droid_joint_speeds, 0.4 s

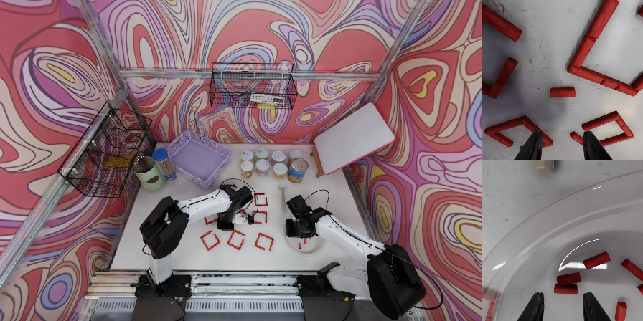R joints 26 72 36 -43 1 27, 198 -210 40, 18 7 -98, -2 -100 -8, 31. L joints -48 108 75 -63 -6 43, 224 86 48, 0 17 -99, -100 1 0, 36. Camera -101 17 896, 63 0 -78, 0 -100 1

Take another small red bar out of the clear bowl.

[0.00, 0.05, -0.03, 0.03, 0.00, 0.00, 0.66, 0.00, 0.00, -0.01, 0.00, 0.00, 0.00, 0.61]
